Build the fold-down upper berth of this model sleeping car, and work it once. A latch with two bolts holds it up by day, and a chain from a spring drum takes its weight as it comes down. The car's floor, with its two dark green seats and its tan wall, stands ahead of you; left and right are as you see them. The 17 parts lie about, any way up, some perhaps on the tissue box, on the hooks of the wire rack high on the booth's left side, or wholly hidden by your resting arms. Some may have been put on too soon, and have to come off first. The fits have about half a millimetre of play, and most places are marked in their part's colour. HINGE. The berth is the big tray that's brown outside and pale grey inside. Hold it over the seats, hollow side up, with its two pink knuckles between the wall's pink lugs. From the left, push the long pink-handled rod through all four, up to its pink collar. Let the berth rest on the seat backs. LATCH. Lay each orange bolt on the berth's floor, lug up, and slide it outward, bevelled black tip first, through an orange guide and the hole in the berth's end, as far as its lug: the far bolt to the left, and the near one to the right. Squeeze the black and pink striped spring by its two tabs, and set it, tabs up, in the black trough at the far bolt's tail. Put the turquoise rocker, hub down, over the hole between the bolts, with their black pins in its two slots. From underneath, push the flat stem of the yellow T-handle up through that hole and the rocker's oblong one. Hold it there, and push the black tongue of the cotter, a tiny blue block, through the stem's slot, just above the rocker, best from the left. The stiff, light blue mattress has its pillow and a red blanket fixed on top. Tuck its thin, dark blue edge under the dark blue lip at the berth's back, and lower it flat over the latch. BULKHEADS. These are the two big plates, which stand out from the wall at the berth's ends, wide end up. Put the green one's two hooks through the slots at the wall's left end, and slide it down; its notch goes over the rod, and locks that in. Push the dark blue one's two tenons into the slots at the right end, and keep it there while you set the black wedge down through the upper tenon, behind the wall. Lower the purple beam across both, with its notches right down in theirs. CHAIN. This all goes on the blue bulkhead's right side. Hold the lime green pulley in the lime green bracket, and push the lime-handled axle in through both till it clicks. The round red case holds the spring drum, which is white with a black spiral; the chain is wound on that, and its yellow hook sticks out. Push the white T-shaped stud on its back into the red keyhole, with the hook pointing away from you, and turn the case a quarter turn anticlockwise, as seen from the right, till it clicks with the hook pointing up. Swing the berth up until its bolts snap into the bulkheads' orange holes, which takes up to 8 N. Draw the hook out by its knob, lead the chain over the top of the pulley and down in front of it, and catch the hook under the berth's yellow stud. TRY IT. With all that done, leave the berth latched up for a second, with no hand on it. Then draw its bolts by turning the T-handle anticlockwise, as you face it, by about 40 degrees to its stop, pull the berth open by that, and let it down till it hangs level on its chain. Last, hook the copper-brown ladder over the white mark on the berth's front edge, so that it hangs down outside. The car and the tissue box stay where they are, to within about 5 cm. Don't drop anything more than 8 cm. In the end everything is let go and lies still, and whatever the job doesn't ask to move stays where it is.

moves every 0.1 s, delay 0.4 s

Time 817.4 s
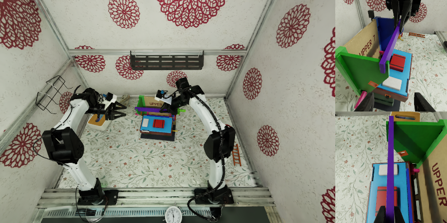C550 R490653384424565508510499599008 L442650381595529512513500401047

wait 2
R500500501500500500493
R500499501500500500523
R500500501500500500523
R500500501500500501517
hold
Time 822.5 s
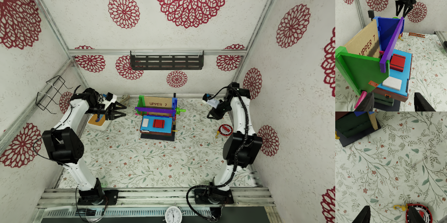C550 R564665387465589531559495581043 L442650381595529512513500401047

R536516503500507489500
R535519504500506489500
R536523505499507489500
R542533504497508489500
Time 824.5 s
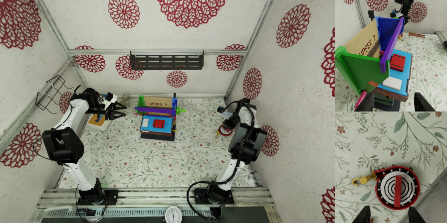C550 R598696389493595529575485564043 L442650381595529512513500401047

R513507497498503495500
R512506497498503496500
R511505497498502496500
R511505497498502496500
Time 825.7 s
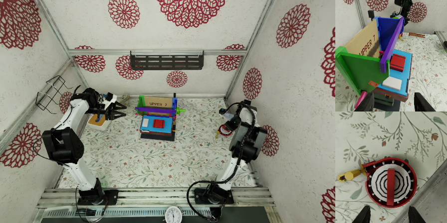C550 R603700388499596527577484562043 L442650381595529512513500401047

R499498501
R499498501
R499498501
R499498501
hold
R499498501
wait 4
R499509504502500500500
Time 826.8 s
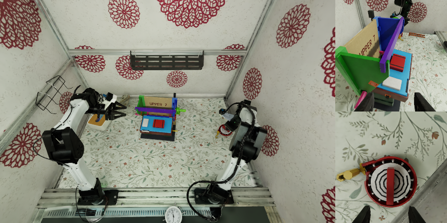C550 R603700388499596526576484562043 L442650381595529512513500401047

R499517507
R499522508503499500500
R499525506
R498523506
R498518507
R497515506
R496514504
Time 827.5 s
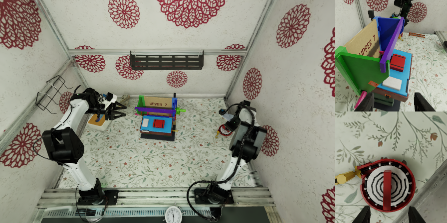C550 R604703390500596528576482562043 L442650381595529512513500401047

R495515503
R495516503
R495516502
R495514501
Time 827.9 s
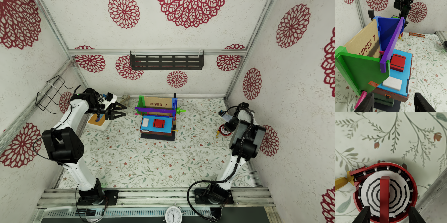C550 R604707391500596529576481562043 L442650381595529512513500401047

R495511500
R495508500
R495508500
R495508499
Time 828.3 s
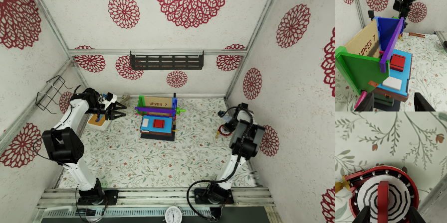C550 R604709392500596529576481562043 L442650381595529512513500401047

R495507499
R497504500
R498501501
hold
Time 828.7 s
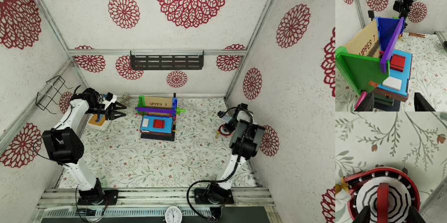C550 R604710392500596529576481562043 L442650381595529512513500401047

hold
hold
hold
hold
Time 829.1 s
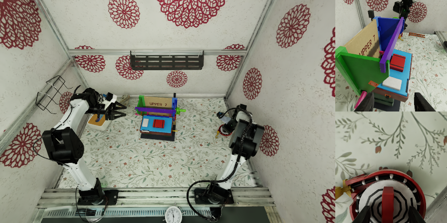C550 R603712392499596529576482563043 L442650381595529512513500401047

R500500499500500500460
R500500499500500500460
R500500499500500500478
R501500499500500500490
R501500499500500499490
R501500499500500500490
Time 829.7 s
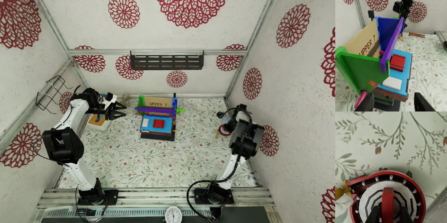C550 R603712392499596529576482563017 L442650381595529512513500401047

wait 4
R500489499
R500477499
R500466499
R501456501
R502459504503500498490
R502467503504500498490
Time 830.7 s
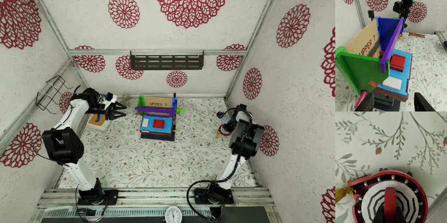C550 R603712392499596529576482563011 L442650381595529512513500401047

R501475501503500498490
R502478502503500498490
R502479504504500498490
R503479505504500498490
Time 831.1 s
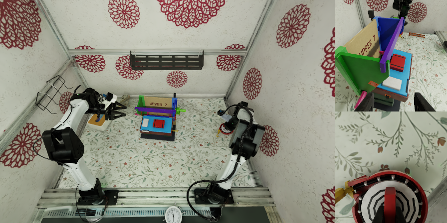C550 R603706392498596527576484563011 L442650381595529512513500401047

R503480505504500498490
R503485504503500498490
R501493502
hold
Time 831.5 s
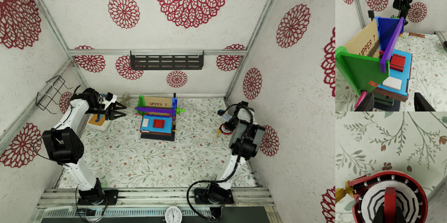C550 R602705391497597526576485563011 L442650381595529512513500401047

R500503499
R501503500
R501503500
R501502500
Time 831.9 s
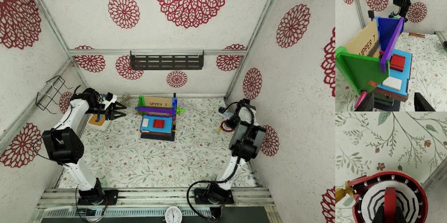C550 R603700392499596530576481563011 L442650381595529512513500401047

R501502500
R501502500
R501502500
R501502500
R501502500
R500502500
R500502500
R500502500
R500502500
R500502500
hold
R488501496497505503490 L511500490501494499500
R476499492493509506490 L521500480501489499500
R470499489492511508490 L525497477503486499500
R464497487490514509490 L530489487507483499500
R464494485489517510490 L530492497507478498500
R469492486490516509490 L524498504504479498500
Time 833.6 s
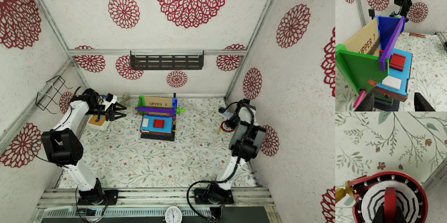C550 R602700392499596528577483561011 L443652378595529514516497401047

R468491486489517509490 L525496507505476497500
R466492485488519510490 L526494508507473496500
R470493486489516510490 L522497506506476496500
R468495485488517511490 L522495507506474495500
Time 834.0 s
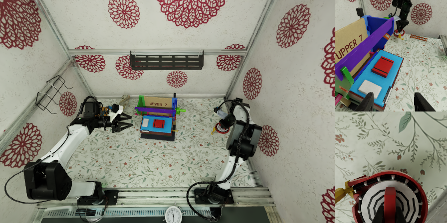C550 R592701390494598519584494554011 L453653365593529525526498404047

R465495485486518513490 L522495510507471495500
R470497487488516511490 L518498509506475496500
R467499487487516513490 L518499509506472495500
R465499486485518514490 L518498513507468494500
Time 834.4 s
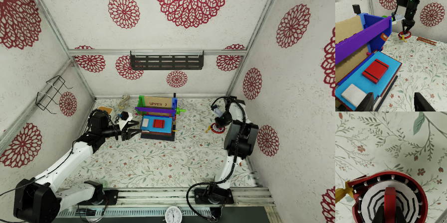C550 R584698388491599513591503541011 L464655360588528539541499409047

R471499488487515512490 L514498511507473494500
R468498489486516513490 L515498512507471494500
R467497487485517514490 L515500515507467493500
R471497489487515512490 L515500511506473494500
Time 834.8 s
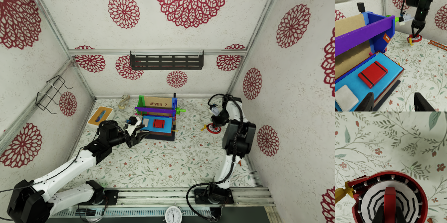C550 R576696386484599506595514527011 L474659356580528554556501417047

R470496488486516513490 L515502510506472493500
R468495488485517513490 L513500513507468491500
R473496490486515512490 L513497510507473491500
R471496490485516513490 L517495510507472490500
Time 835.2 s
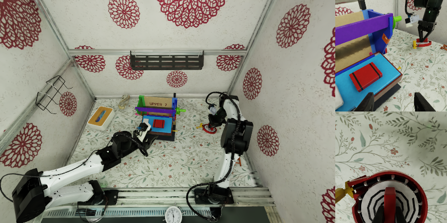C550 R569695385476597499596524512011 L484663353569527567569503427047

R470495490484517514490 L518489513508470488500
R474495490486515512490 L516488513508473487500
R472494491486515513490 L518497509507474489500
R471494491485516513490 L517503511507472489500
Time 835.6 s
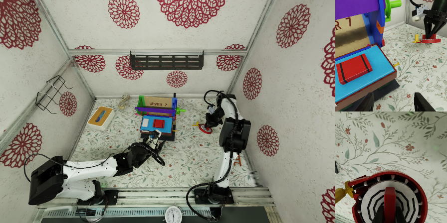C550 R563694384467594494594532496011 L492671352555528579581507441047

R474494492486515513490 L516502511506475490500
R473494493485515513490 L518508509506476490500
R473493493485516513490 L516511511506474491500
R474493493485515513490 L517512511506476491500
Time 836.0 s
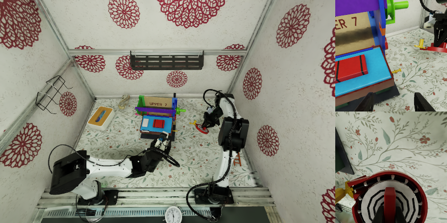C550 R557693383458590491590539479011 L500674353539522590591507459047

R471492493484517514490 L507509506504482494500
R469492493482519516490 L495503502503487496500
R468492494480521517490 L491497501503490496500
R467493494479521518490 L494497501503493497500
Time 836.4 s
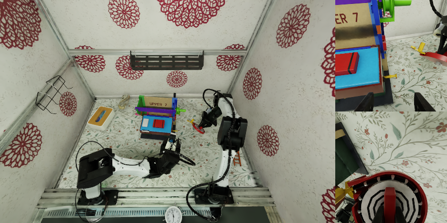C550 R552692383449586489582544464011 L510678356522517596597504477047

R468494495478522518490 L495498501503494497500
R469494497479522518490 L496498500503495498500
R471493499479523518490 L498499500502496498500
R473491501480523518490 L500500500502497498500
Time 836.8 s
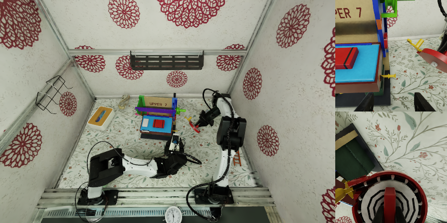C550 R545690384439578489570547446011 L511680357514516598599502486047

R475488504481523518490
R477484506483523518490
R478481508484522518490
R480477509485522518490
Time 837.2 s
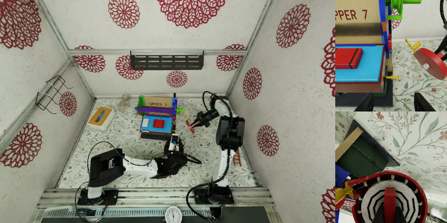C550 R538690383427568490550543425011 L510680357510514598599501490047

R482475511486522518490
R484474512486522519490
R486475514486522519490
R488475516486521518490
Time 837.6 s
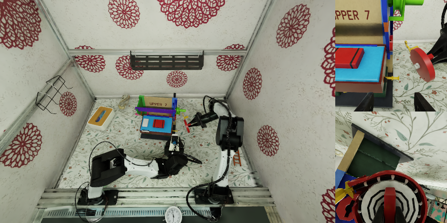C550 R533690386418557497527533410011 L510680357509513599600500491047

R491477513490515515490
R490477511495509512490
R489479508498505509490
R488481504499502508490
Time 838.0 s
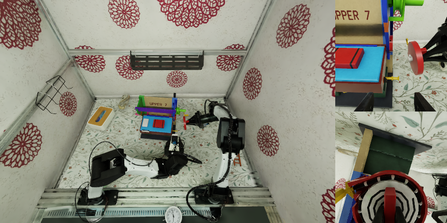C550 R531688389412547508502521402011 L510680357509513599600499491047

R487481502500501507490
R488481502500500506490
R489481502501500506490
R490482500501500506490
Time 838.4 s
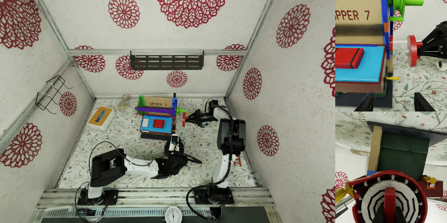C550 R529686394411542516489514402011 L510680357509513599600499491047

R492482500502499505490
R494483498502499505490
R494483497502498505490
R494483497503498505490
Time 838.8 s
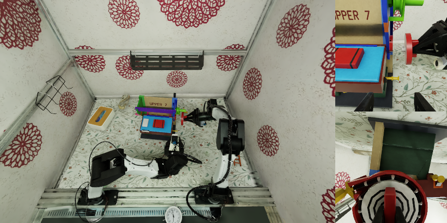C550 R527686396411541517487511401011 L510680357509513599600499491047

R494483497503498505490
R495484497503498504490
R496487497502499503490
R498492498
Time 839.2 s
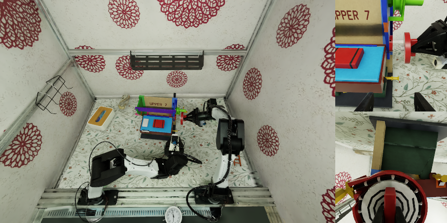C550 R527685396410541517486511402011 L510680357509513599600499491047

R500498499
R500502500
R501504500
R501504500
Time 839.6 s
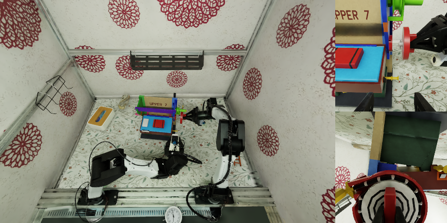C550 R525681396409537517487513402011 L510680357509513599600499491047

R501504500
R501504500
R501504500
R501504500
R500504500
R501503500
R501503500
R501503500
R500503500
R500503500
R501503500
R501503500
R500503500
R497503499497499501490
R494503498494498503490
R493503498492497503490
R491501499492497504490
R490496499494497504490
R491493499495497504490
